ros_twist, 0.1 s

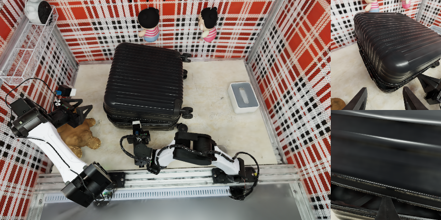R 233 137 136, 99 11 2, 11 -99 -3, 0. L 228 318 316, 74 -52 -43, -57 -82 2, 49. Camera -166 17 930, 50 -1 -86, -4 -100 -1

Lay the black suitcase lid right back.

right_twist: {linear: {x: -0.003, y: 0.000, z: -0.015}, angular: {x: -0.04, y: 0.01, z: 0.00}}
right_gripper: {position: 0.000}
left_twist: {linear: {x: 0.000, y: 0.000, z: 0.000}, angular: {x: 0.00, y: 0.00, z: 0.00}}
left_gripper: {position: 0.049}
